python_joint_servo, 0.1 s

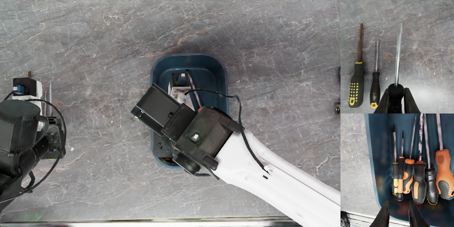R joints 53 102 76 -54 -2 51, 218 -9 93, 8 17 -98, 3 -99 -17, 28. L joints -20 61 35 -35 -7 -20, 246 237 89, 48 -4 -88, 3 -100 6, 20. Camera 159 -1 777, 16 0 -99, -1 -100 0
right.servo_j([0.932, 1.780, 1.328, -0.935, -0.034, 0.894])
right.gripper.move(0.028)
left.servo_j([-0.357, 1.061, 0.612, -0.616, -0.129, -0.348])
left.gripper.move(0.020)

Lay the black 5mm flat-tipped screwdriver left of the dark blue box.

right.servo_j([0.939, 1.797, 1.341, -0.951, -0.034, 0.903])
left.servo_j([-0.337, 1.180, 0.597, -0.531, -0.092, -0.303])
left.gripper.move(0.000)
